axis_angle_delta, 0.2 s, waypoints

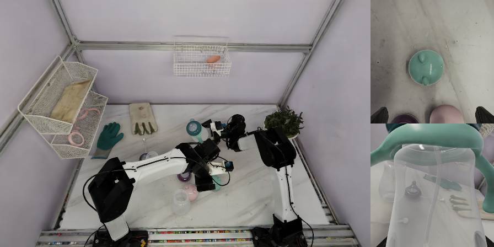R 419 -15 125, -8 100 -1, 95 8 31, 78. L 203 -40 117, 10 -40 -91, -100 -4 -9, 88. Camera -143 82 870, 65 -3 -76, -2 -100 2

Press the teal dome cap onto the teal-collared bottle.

right gripper: 3.8
left position: 0.5 0.0 -1.7; rotation: -0.33 0.23 0.92 7.0; gripper: 8.8
